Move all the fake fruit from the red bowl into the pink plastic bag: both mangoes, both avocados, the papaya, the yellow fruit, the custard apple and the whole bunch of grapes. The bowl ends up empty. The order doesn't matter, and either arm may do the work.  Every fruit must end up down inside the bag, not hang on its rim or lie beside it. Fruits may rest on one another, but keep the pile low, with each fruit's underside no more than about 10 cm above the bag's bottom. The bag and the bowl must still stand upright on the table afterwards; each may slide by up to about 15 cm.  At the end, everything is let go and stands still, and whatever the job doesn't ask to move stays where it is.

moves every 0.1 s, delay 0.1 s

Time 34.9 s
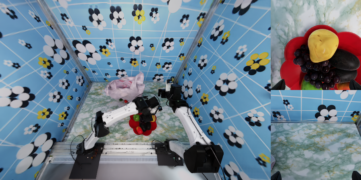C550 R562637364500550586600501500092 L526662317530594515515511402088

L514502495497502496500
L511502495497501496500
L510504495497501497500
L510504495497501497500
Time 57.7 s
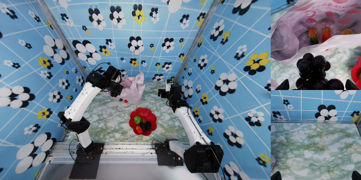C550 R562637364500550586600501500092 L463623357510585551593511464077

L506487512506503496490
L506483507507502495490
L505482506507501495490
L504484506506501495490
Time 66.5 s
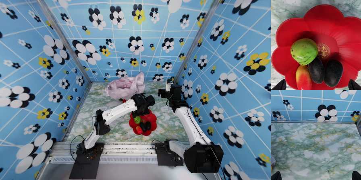C550 R562637364500550586600501500092 L510664319506599510597492523086

L491504494496498504500
L491504495496499504500
L491504495496499504500
L492504496497499503500
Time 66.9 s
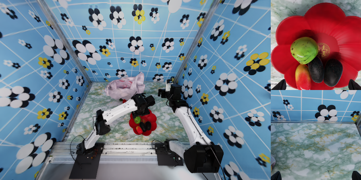C550 R562637364500550586600501500092 L510665319505599509596493525086

L494503497498500503500
L496503498
L497503499
L498503500
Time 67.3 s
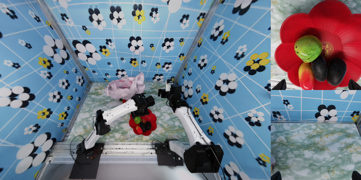C550 R562637364500550586600501500092 L508665318503600507597495526086

L499502501
L500502500
hold
hold
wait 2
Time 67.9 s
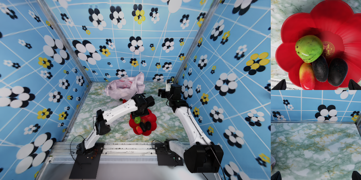C550 R562637364499550586600501500092 L508665317502600507597496526086

hold
L499511502499502503500
L498522503499504506500
L497535504498506509495
L496542504498507510495
L497541506499506508500
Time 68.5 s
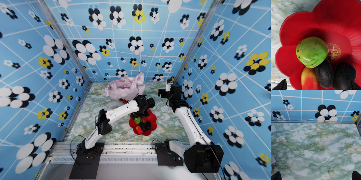C550 R562637364499550586600501500092 L507673317496600503597504523083

L498537507500504505500
L499531508501503502500
L500528508502502501500
L501524509
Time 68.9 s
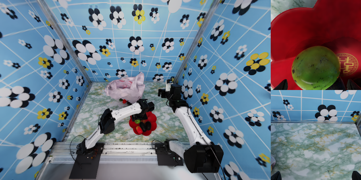C550 R562637364499550586600501500092 L505685316487599499597513519081

L502520508503501500500
L503512508503501500500
L503506508503501499500
L502502508503501499500
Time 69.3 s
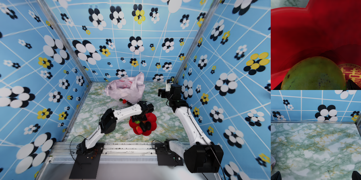C550 R562637364499550586600501500092 L505692316486599499597514518081

L501499507503501499500
L500499507
L499499506
L499498505
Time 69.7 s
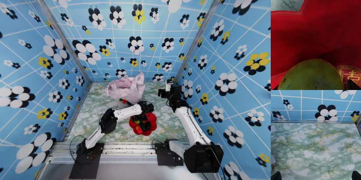C550 R562637364499550586600501500092 L505692317487599499598513518081

L500498504
L500498502
L501498501
L501498500
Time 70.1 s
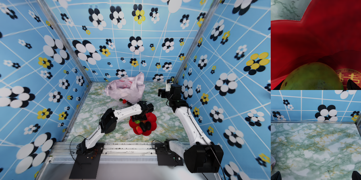C550 R562637364499550586600501500092 L505692318487599501598513517081

L501498500
L501498500
L501498500
L501498500
L501498500
L500498500
L501498500
L501498500
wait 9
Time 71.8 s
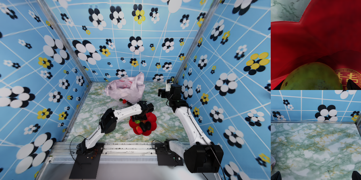C550 R562637364499550586600501500092 L505692318487599501598513517081

hold
L499499499500500500460
L499500499500500500460
L499500499500500500460
L500500499500500500460
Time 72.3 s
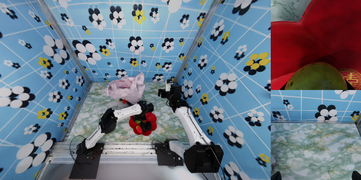C550 R562637364499550586600501500092 L505692318487599501598513517067

L500500499500500500460
L499500500500500500460
L500489500501500498490
L500479500502500497490
L502461500504500493490
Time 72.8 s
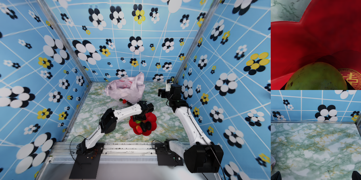C550 R562637364499550586600501500092 L505691318487599501598512518067

L502447500505500491490
L502434501506500489490
L502429502507501488490
L493428507509507490490
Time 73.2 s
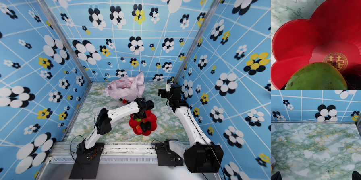C550 R562637364499550586600501500092 L506676319497600507598502518067

L482431512510513493490
L465437523513524499490
L453443534516533504490
L443448541518539509490
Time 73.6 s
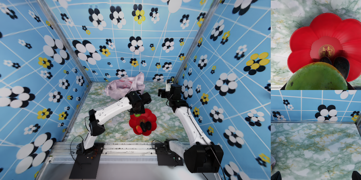C550 R562637364499550586600501500092 L502655323508598516600491504067

L441451543520544512490
L442455543520547516490
L445458545521548518490
L452463552521549520490
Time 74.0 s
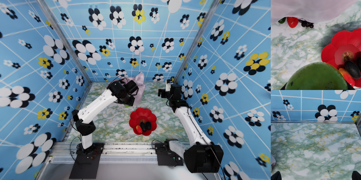C550 R562637364499550586600501500092 L482638336509595530595501467066

L460464559523549519490
L473469561522545517490
L484474560522541515490
L497480552519534511490
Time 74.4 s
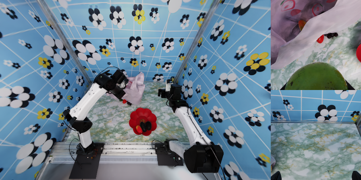C550 R562637364499550586600501500092 L467629352508590542572524435066

L505489548516528509490
L511498535511519506490
L513501525507513503490
L513501518505508500490
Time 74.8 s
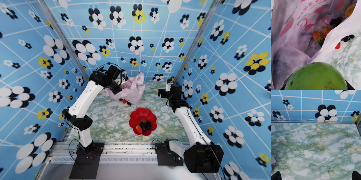C550 R562637364499550586600501500092 L464625361510586550552538424066

L512501515504505498490
L512501515504503497490
L512501515503502497490
L510502513502501497490
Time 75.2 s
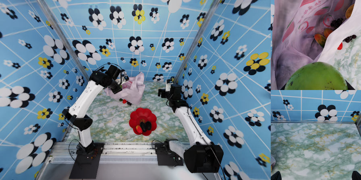C550 R562637364499550586600501500092 L465625363512585552548541422066

L508502509
L504499504
L501496500
L500497499
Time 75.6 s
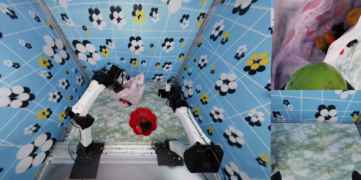C550 R562637364499550586600501500092 L467626366513584552548541422066

L499497498
L499498498
L498498498
L498498498
L498498498
L499498498
L499498498
L499498498
L499498498
L499498498
L499498498
L499498498
L499499498
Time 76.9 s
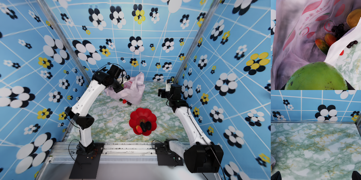C550 R562637364499550586600501500092 L467626366514584553548541422066

L499499498
hold
hold
L500502500
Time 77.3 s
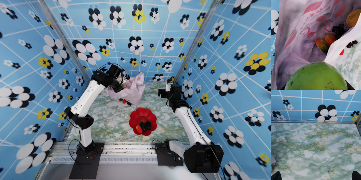C550 R562637364499550586600501500092 L467625365514584553548541422066

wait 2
L502510511502499505490
L504518521505499509490
L506531535507498516490
L508544547509497521490
L501557553506497526490
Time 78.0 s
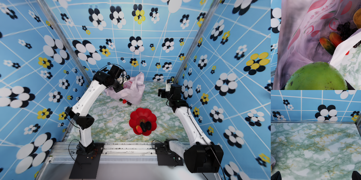C550 R562637364499550586600501500092 L466628369508582557547547425066

L490563553503497529490
L471562546498496529490
L459558537494495528490
L449555531491494527490
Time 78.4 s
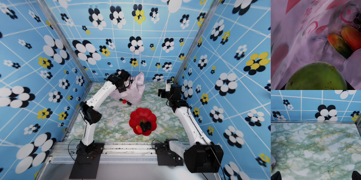C550 R562637364499550586600501500092 L465646381486582556535557426066

L447556526489494526490
L458557518489497522490
L469558512489498519490
L482557506491499514490
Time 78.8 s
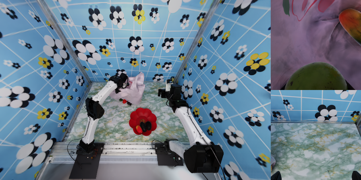C550 R562637364499550586600501500092 L450661389466581547529557423066

L490560506493500510490
L494561503494500508490
L496559504495500506490
L497550506496500505490
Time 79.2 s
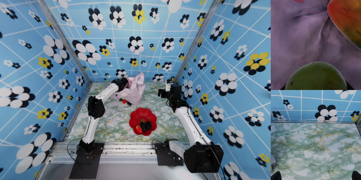C550 R562637364499550586600501500092 L447675389460582541526553419066

L497544506497500504490
L497533504497500504490
L495526502497500504490
L495521501497500504490
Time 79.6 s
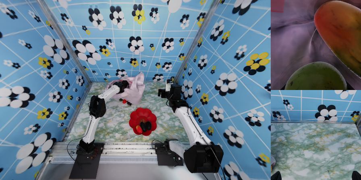C550 R562637364499550586600501500092 L448683390459582540526552419066

L495520500497500504490
L494520500497500505490
L494520499497500505490
L494518498496500505490
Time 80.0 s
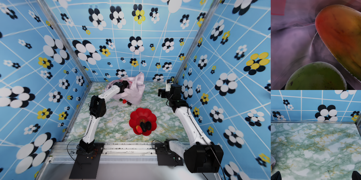C550 R562637364499550586600501500092 L448684390459582541525553419066

L495512498497500504490
L497504500
L500503499
L501502499
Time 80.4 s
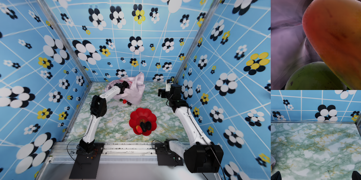C550 R562637364499550586600501500092 L446688390456581539524552418066

L502501499
L502501499
hold
hold
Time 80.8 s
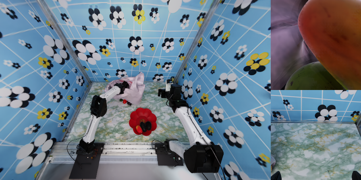C550 R562637364499550586600501500092 L446688390455581538523552418066

hold
hold
hold
L501499501501500499518
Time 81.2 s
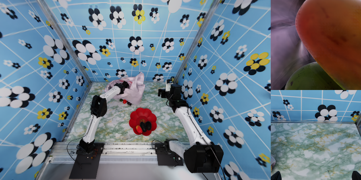C550 R562637364499550586600501500092 L446688390455581538523551417066

L501499501500500499518
L501499501501500499516
L502502499
L501502499
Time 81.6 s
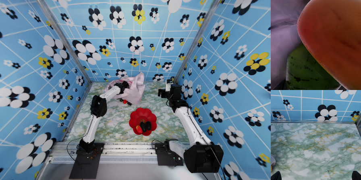C550 R562637364499550586600501500092 L446688390455581538523552418083

L500502499
L500490499
L500479499501500499500
L501459499503501498500
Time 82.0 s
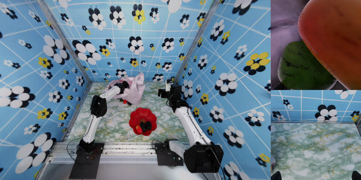C550 R562637364499550586600501500092 L446688390455581538523552418083

L501440500506501498500
L508421497509502495500
L514407493512503492500
L531401484515506485500
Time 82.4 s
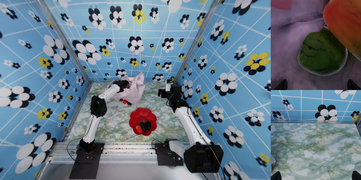C550 R562637364499550586600501500092 L447679391458581540525553419083

L545401477518507479500
L554406470519506474500
L557412468519504470500
L551420461515496464500
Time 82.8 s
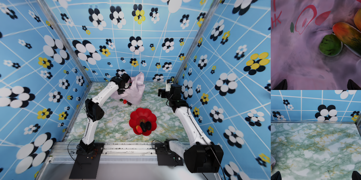C550 R562637364499550586600501500092 L462654385477580555529559425083

L545423454512490459500
L535434442502481455492
L528441431493476452492
L523463423482471456491
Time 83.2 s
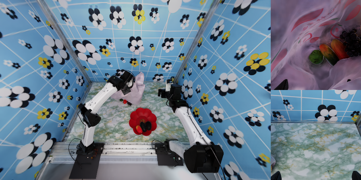C550 R562637364499550586600501500092 L478637372502580559554549432078

L520484418473468461495
L528506421471470469495
L535519426471472476500
L541527433474475483500
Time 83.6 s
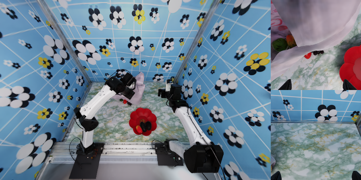C550 R562637364499550586600501500092 L488636350517589542582511443070

L545528441477476486500
L547532447478477489495
L549540451478478492495
L551543453478478494495
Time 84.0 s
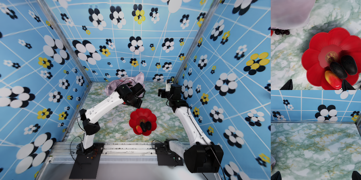C550 R562637364499550586600501500092 L503646330522595522591488460066

L552540454479479494500
L548533458482480494500
L545523463484482493500
L537511473488484493500
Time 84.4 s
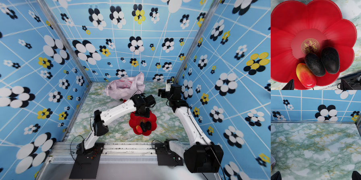C550 R562637364499550586600501500092 L518664315519598504596482480063

L530505480491487494500
L518498489495491496500
L509494495498494497500
L504491498500496497500
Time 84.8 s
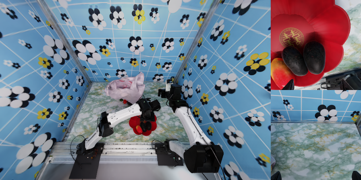C550 R562637364499550586600501500092 L526669308522597497597478492063

L501490500501498498500
L501490500
L500491499
L500491500
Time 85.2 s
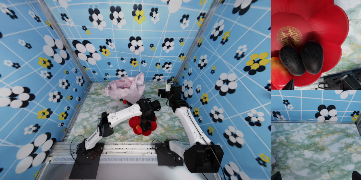C550 R562637364499550586600501500092 L527669308523597497597477494063

L499492499
L499493499
L498494499
L498495500
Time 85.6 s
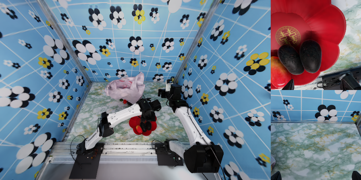C550 R562637364499550586600501500092 L527668308524597497597476494063

L498495500
L499496501
L499497501
L499497501
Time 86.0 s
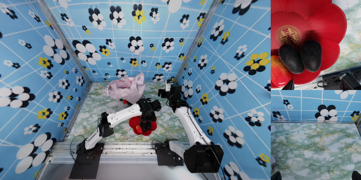C550 R562637364499550586600501500092 L527667308524597497597476494063

L499497501
L499497501
L499498501
hold
hold
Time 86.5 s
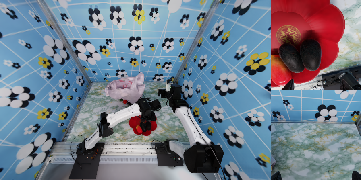C550 R562637364499550586600501500092 L527666308525597498597475494063

L499502501
L500502501
L500502501
L500502501
L500502500
L502513499498497502500
L504524498497494504500
L507538497495492506500
L510551496494491508500
L511559495495493508500
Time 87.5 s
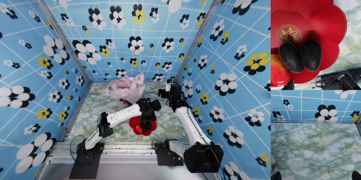C550 R562637364499550586600501500092 L527668308523597498597476499063

L510562494495495508500
L509555495497497506500
L510549497498498505500
L509544497498498504500
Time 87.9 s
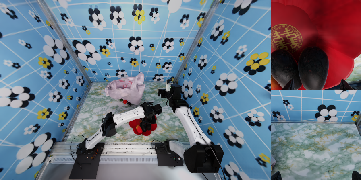C550 R562637364499550586600501500092 L529681307517598495598483504063

L507541497498499504500
L504533496498499504500
L504527497498500503500
L504526497499500503500
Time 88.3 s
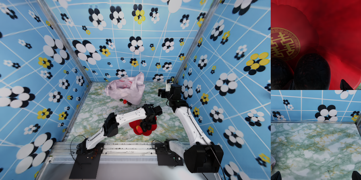C550 R562637364499550586600501500092 L530686307516599495599484505063

L504525497
L503524497499500503500
L503524496498500503500
L502522496498500503500
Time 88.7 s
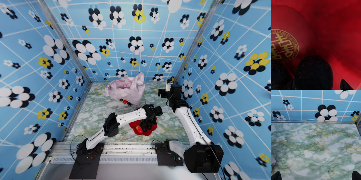C550 R562637364499550586600501500092 L531688307516599495599485505063

L499513497
L498502498
L497499498
L497499499
